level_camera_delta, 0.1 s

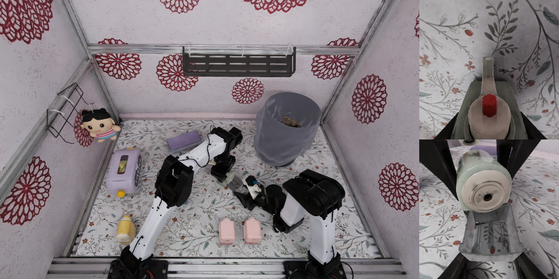R 135 862 443, -68 35 64, 69 1 72, 55. L 63 826 494, 8 100 -4, 49 0 87, 57. Camera 879, 0 76 65, 100 0 0

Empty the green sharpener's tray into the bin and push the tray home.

R499500502500500500496 L499510500499499501489
